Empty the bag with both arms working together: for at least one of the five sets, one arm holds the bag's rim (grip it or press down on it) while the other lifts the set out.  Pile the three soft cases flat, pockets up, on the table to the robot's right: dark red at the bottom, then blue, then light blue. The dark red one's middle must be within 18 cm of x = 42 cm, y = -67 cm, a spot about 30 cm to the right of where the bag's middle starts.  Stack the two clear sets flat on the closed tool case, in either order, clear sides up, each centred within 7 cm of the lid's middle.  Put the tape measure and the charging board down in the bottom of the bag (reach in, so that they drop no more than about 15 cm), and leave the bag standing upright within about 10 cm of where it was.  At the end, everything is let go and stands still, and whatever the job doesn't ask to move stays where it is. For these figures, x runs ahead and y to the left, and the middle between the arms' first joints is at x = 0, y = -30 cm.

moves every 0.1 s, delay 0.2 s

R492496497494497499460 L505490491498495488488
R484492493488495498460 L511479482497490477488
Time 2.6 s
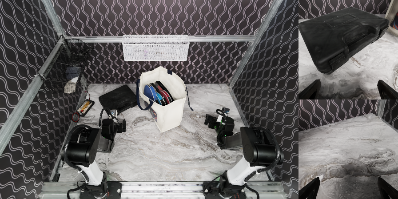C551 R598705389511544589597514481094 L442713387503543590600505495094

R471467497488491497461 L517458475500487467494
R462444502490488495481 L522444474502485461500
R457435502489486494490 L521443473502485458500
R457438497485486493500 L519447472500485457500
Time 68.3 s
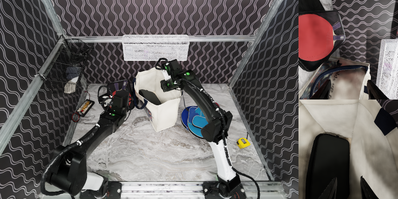C551 R517663416477580555591498541038 L462662398492541591514410542054

L508538499462535550500
L511551502463535549500
L511555504464534548500
L509560503466530544500
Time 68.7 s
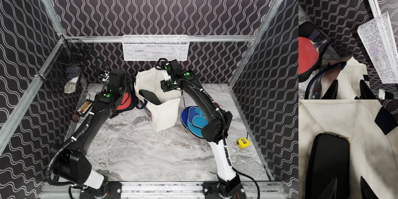C551 R517663416477580555591498541038 L465641405501543590556425535037

L508564501468526540500
L505570495469522536500
L504572493469520533500
L504571492471517528500
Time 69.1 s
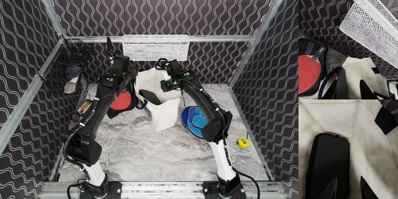C551 R517663416477580555591498541038 L470637414507549587585452521037

L503567492473514524500
L499567487474510519500
L497565483474506515500
L495565481475504512500
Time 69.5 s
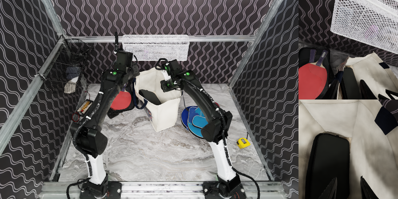C551 R517664416477580555591498541038 L472638419508553584595470510037

L495563481476503511500
L495563481476502510500
L495563481476502510500
L495561482476501509500
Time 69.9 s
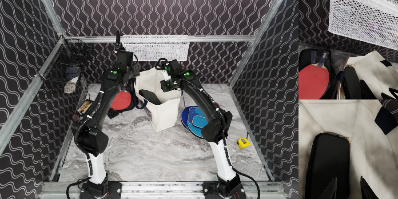C551 R517664416477580555591498541038 L472639419508554584596474508037

L495553482479501508500
L495538482483500506500
L495522483488500504500
L496510487493500502500
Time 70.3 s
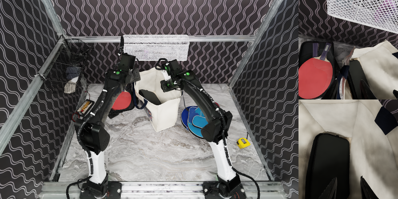C551 R517664416477580555591498541038 L472650418506565576598480510037

L497505490495500501500
L498502493
L498500496
L499497498
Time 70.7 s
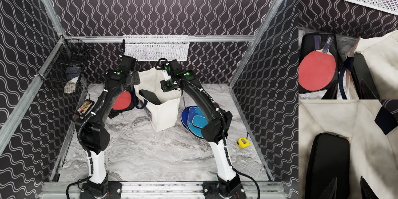C551 R517664416477580555591498541038 L471655415504571571598484511037

L499495500
L499495501
L500494501
L500495501
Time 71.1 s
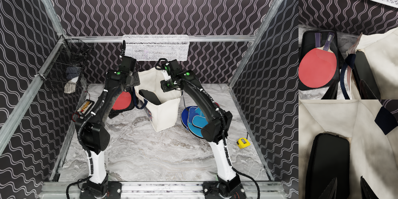C551 R517663416477580555591498541038 L471655413504572569598484511037

L500494501
L500494501
L499495501
L500495501
L500496501
L500496501
L500496501
L500497500
L500497500
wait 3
R485508496498500502540 L503508504502500500500
R470517492496500505540 L505518508503500500500
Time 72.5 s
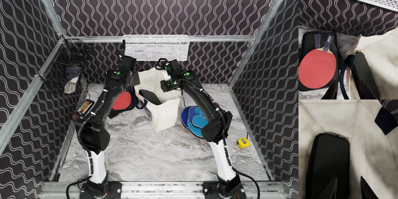C551 R517663416477580555591498541038 L471655414504571570598484511037

R460526490494501508537 L505528509
R451536487492500510516 L506533509500499500500
R453542489489500509508 L505531508499499501500
R459544493487500508500 L504529506
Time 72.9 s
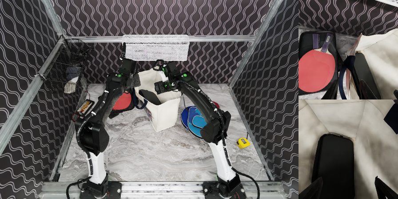C551 R511666414474580554591502540089 L472659415505570571598483510037

R468546498487500507500 L502523505
R475549497486500505500 L501519503
R482545495488500502500 L500511503499499501463
R485538496490499500500 L499511502498499501463
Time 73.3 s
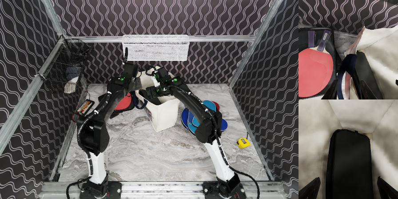C551 R501676412467583546591514540093 L473665416505570571598483510037

R488527496493499500500 L499512501498499502486
R491518496495499500500 L500512501498499501495
R494515494496499499500 L500512501498500501495
R495514494496499499500 L500512501498500501495
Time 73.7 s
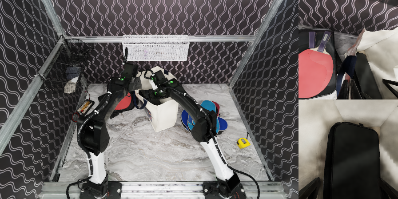C551 R498683413466585540590518539093 L473665417505570572598483510006

R495515494496500499500 L500511501
R495514494496500499500 L500511501
R496514495496500499500 L500511501
R497512497497499499500 L500511501
R499511498 L501511501
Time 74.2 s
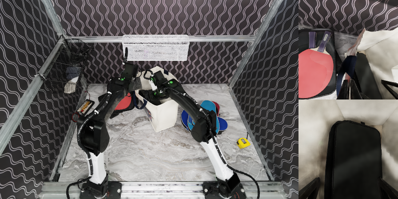C551 R497684412465585539590519539093 L473665417504569572598483511006

R501506499 L501511501
L500511501
R501498500 L500511501
R501498501 L501511501
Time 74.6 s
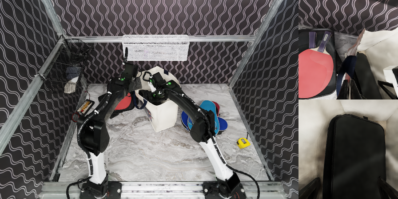C551 R496688411466587537590519539093 L473665417504569572598483511006

R501498501 L501511501
R501498501 L501511501
R501498501 L500511501
R501498501 L500511501
R501498501 L501511500
R501498501 L501511500
R501498501 L501511500
R501498501 L501511500
R500498500 L501511500
R500498500 L501511500
R500498500 L501511500
L500511500
L501511500
L501511500
R499506500499500499500 L501511500
R498513499498500499500 L501511500
R498522499496499498500 L501511500497500501495
R498531499495499498500 L501511500497500501495
R499539499493499497500 L500511500497500501495
R500544499492499497500 L501511500
R499538499493498498500 L501510500
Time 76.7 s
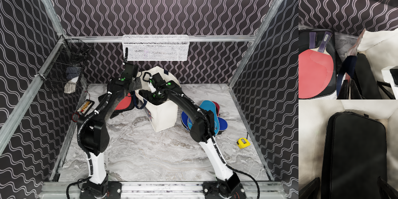C551 R496690411466587535590519539093 L473665417504569572598483511006

R498529498495498498500 L501510500
R502515499498498497500 L501510500
R508508501499499496500 L501510500
R516499505501499493500 L501510500
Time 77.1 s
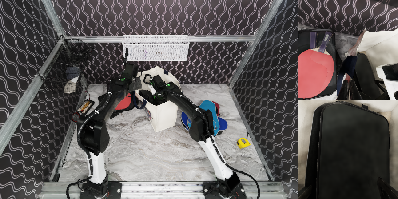C551 R497695412467589532590520538093 L473665417503569572598483511006

R524490508503499491500 L501509500
R528485510504500491489 L501509500
R534488511504501490489 L501510500
R535494510503501490482 L501509500
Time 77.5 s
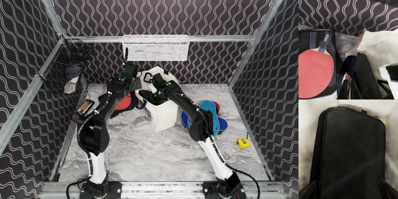C551 R499691413468588534590517541091 L473665417503569572598483511006

R533495509503500490487 L501509500
R530492509505500492478 L501509500
R528490509506500492484 L501510500
R523488508507500494477 L501510500
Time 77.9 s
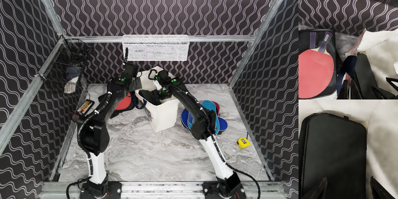C551 R508690416475590537591509540067 L473665417503569572598483511006

R516481510510500497485 L501510500
R510481509511500498480 L501509500
R506480509511500499487 L501509500
R503481509510500500489 L501510500
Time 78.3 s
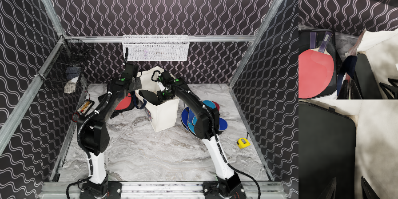C551 R515693417481591537592503540038 L473665417503569572598484511006

R502482508508500500500 L501509500
R502483506506500500474 L501510500
R502483505505500500475 L500509500
R502483505505500500491 L501509500
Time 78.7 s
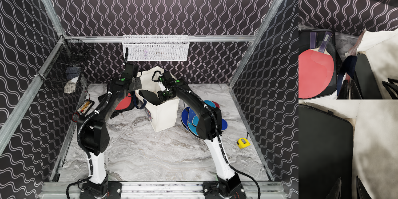C551 R515692418481590541591500541017 L473665417503569572598484511006

R502484504505501500500 L501510500
R501485503504501501500 L500509500
R501488503503500501500 L500509500
R500495501 L500510500
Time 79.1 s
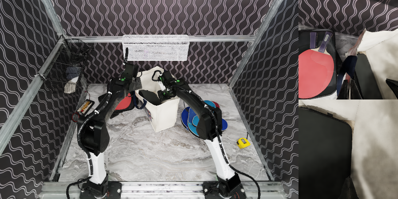C551 R516690418482589543591499541000 L473665417503569572598484511006

L500510500
R500505500 L500510500
R500505500 L500510500
R500505500 L500509500
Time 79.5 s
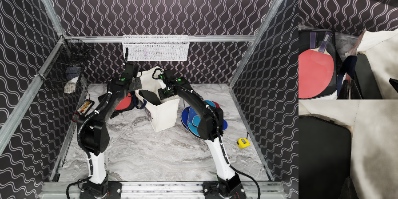C551 R516687419481587545591498541000 L473665417503569572598484511006

R500505499 L500510500
R500504499 L500510500
R500505499 L500509500
R500504499 L500509500
R500504499 L500510500
R500504499 L500509500
R500504499 L500509500
R500504499 L500509500
R500504499 L500509500
R500504499 L500509500
R500504500 L500510500
R500504500 L500510500
R500504500 L500510500
R500504500 L500510500
R500503499 L500510500
R500503500 L500510500
R491501496498500502540 L500510500
R482498492497500505540 L500509500
R470494487496501509540 L500509500
R461492483496501512540 L500509500
R452493479495501514540 L500509500
R449496478495500515528 L500509500
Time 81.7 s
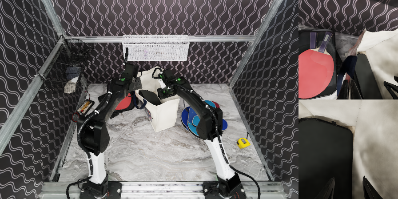C551 R513686418478587544592502540056 L473665417503569572598484511006

R456500483495501512512 L500510500
R464504487496502509505 L500510500
R474509493496502507500 L500509500
R482513494495502505500 L500509500
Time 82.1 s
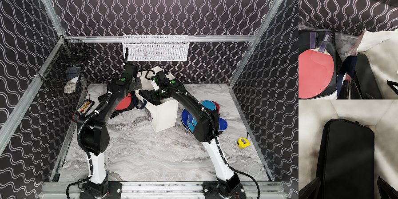C551 R500684412469586541590514541093 L473665417503569572598484511006

R487518498495501504500 L500510500
R490523499495500502500 L500509500
R492528500494500501500 L500510500
R493533500493499500500 L500509500
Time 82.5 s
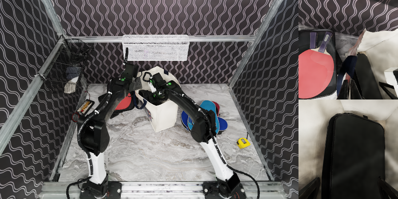C551 R497689411467587537590518540093 L473665417503569572598484511006

R494537499493499499500 L500509500
R496538498493498497500 L500509500
R496530495494498497500 L501508499
R496528494495498496500 L501507499
